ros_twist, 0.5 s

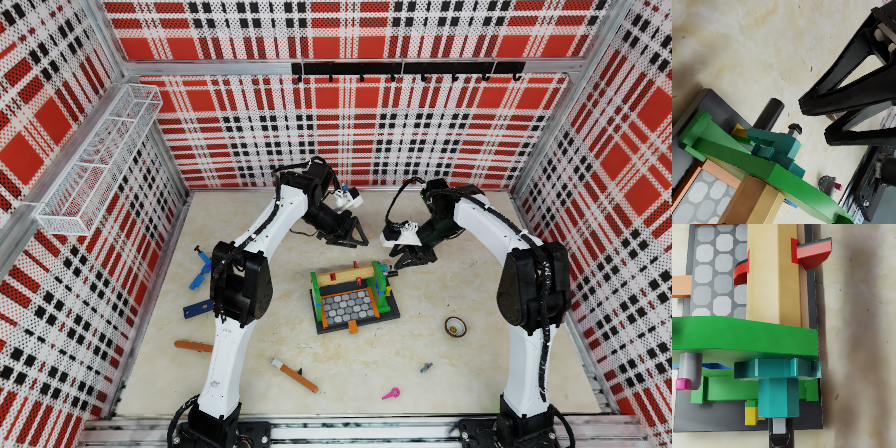R 375 -95 139, -13 63 -77, 98 18 -1, 32. L 401 4 178, -15 -74 -65, -40 -56 73, 38. Camera -121 64 886, 64 -1 -77, -1 -100 0

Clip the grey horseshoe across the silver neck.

right_twist: {linear: {x: 0.000, y: 0.001, z: -0.001}, angular: {x: 0.00, y: 0.00, z: 0.00}}
right_gripper: {position: 0.033}
left_twist: {linear: {x: 0.000, y: 0.000, z: 0.000}, angular: {x: 0.00, y: 0.00, z: 0.00}}
left_gripper: {position: 0.039}
